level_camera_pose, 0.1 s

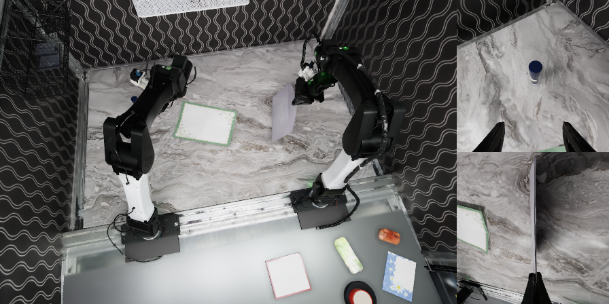R 244 748 496, -37 93 3, 92 38 -7, 1. L -276 741 502, -66 71 27, 39 1 92, 62. Camera 889, 0 93 37, 100 0 0
R561687374463593503592538493001 L431685375434571527539501592062

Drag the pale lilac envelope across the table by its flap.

R567699373463593502593537493000
